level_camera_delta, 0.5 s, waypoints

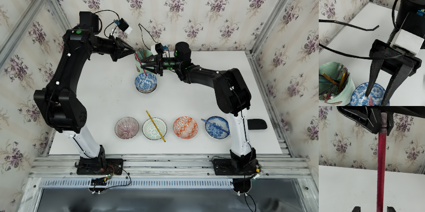R -80 590 591, -100 1 0, 0 -10 99, 25. L -122 506 586, 79 50 36, 43 -2 -90, 5. Camera 818, -1 85 52, 100 1 0

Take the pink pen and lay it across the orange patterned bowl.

R485504509499502499475 L500500500500500500495
